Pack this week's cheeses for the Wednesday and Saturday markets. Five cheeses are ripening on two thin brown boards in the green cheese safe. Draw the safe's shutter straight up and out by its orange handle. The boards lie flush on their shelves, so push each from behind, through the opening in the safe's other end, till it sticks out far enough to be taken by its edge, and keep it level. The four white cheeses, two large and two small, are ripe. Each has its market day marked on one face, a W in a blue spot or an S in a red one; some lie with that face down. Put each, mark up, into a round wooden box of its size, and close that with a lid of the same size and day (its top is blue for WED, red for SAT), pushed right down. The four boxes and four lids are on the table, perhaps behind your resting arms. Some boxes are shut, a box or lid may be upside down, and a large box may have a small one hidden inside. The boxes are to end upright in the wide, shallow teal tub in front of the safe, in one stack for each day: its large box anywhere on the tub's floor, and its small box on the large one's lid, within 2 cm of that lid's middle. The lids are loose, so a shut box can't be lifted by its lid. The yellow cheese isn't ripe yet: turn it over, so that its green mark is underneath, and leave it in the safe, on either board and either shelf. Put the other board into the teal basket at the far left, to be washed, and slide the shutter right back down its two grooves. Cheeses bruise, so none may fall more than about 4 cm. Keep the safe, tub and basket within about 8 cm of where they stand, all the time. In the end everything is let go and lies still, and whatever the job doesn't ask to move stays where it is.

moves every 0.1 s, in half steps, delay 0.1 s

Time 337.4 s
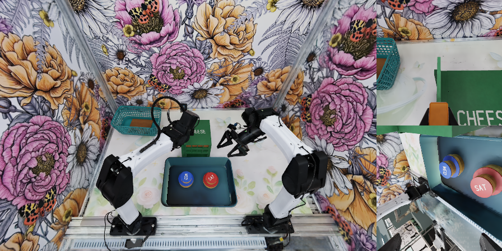C550 R534668345425562477565575489082 L487667388499557582600504499016

L501474494509502491490
L502478496507502494490
L502484496504502495490
L503496499
L504502500
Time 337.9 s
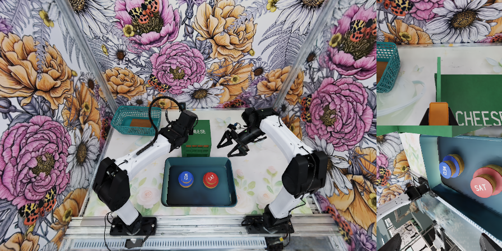C550 R534668345425562477565575489082 L487663388500553585600501499016

L504504502
L504504502
L504504502
L504504502
L504504502
L504504502
L504502502
hold
L500510504491500500507
L498520510485500500500
L500540511485500500500
L501562507487500501500
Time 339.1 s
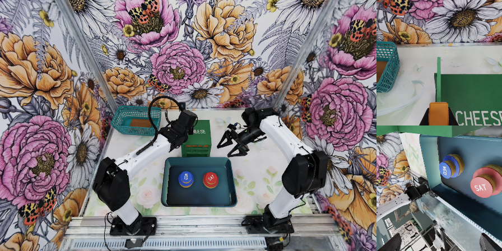C550 R534668345425562477565575489082 L487664388501554584600501499016

L503574503491500500500
L501578503493500501500
L500566504495500502500
L500556504495500502500
L500546504
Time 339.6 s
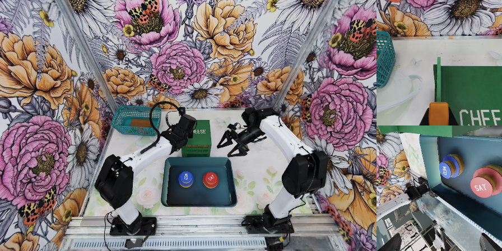C550 R534668345425562477565575489082 L487673388501556583600500499016

L500544504494500504500
L500538504494500504500
L500538504494500504500
L499538502
L499540502
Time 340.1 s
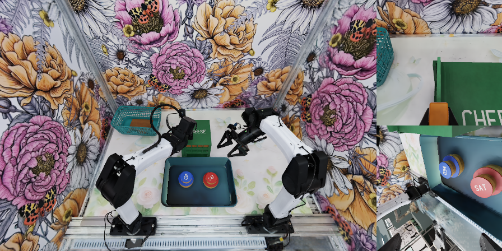C550 R534668345425562477565575489082 L487677389501556583600499499016

L499542502494500504500
L499536502494500504500
L499532502494500504500
L499526502494500504500
L499526502494500504500
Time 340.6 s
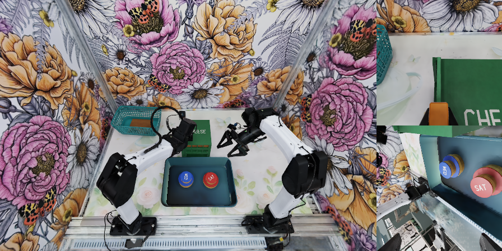C550 R534668345425562477565575489082 L487679389502556583600499499016

L499524502494500504500
L499526502494500504500
L500522500
L498514499
L499510497
L499508497
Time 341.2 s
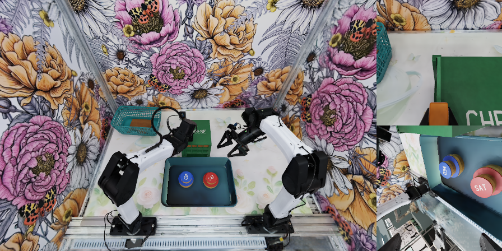C550 R534668345425562477565575489082 L487681389501557582600500499016

L499508497
L499508497
L499508497
L499508497
L499508497
L499508497
L499508497
L498508499
L499508497497500501530
L499508497497500501530
L496504498499500502518
L494504495
L494504495
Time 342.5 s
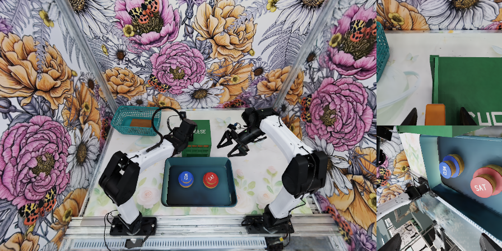C550 R534668345425562477565575489082 L488682389502557582600499498045

L493504497
L494504495
L495504496
L494492484
L495478473
L492456450
L489432431
L463422441
L441414466508494497500
L429422487511490496500
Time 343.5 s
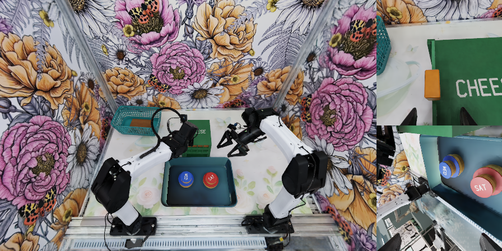C550 R534668345425562477565575489082 L487678379503562579600502494045

L435434497511492496500
L458448501509496495500
L467456500511498496540
L470456504511498494540
L469456506513498495528
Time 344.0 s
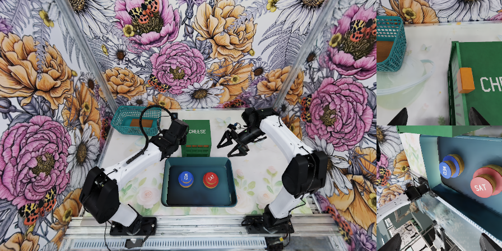C550 R534668345425562477565575489082 L477674377500563578600503497075

L472450509514498493509
L476448509516500494505
L478448510517500492500
L479448508517498492500
L480446511517498492500
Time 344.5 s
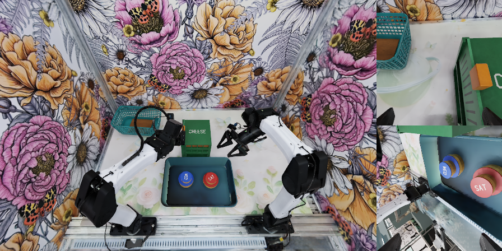C550 R534668345425562477565575489082 L472675377500564577600503497093

L486446511517498492500
L491446511517498492500
L493450510517498492500
L493450510517498492500
L493448510519498493500
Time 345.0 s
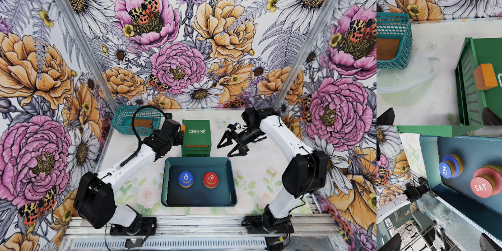C550 R534668345425562477565575489082 L471674377501564577600503497093

L493446510519496493500
L495450511516496494500
L497466512513496495500
L497480512508498497500
L499484508507498499500
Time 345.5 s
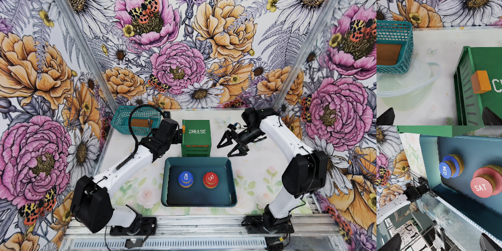C550 R534668345425562477565575489082 L470670377502560580600500497093

L500488504
L501492503
L502494501
L503496499
L503496499
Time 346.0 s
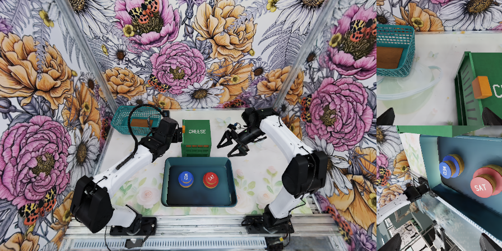C550 R534668345425562477565575489082 L470668378501558581600500498093

L503496499
L503498499
hold
hold
hold
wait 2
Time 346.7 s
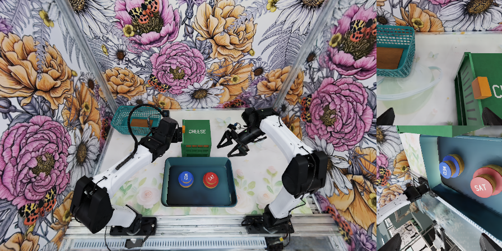C550 R534668345425562477565575489082 L469668378501558581600500498093

hold
hold
hold
hold
hold
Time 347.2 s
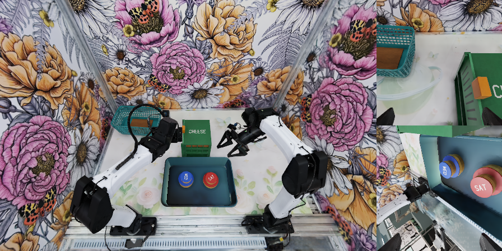C550 R534668345425562477565575489082 L469668378501558581600500498093

hold
hold
hold
hold
hold
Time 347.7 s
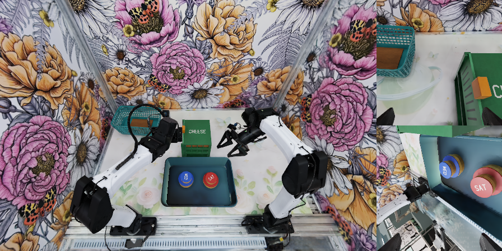C550 R534668345425562477565575489082 L469668378501558581600500498093

done
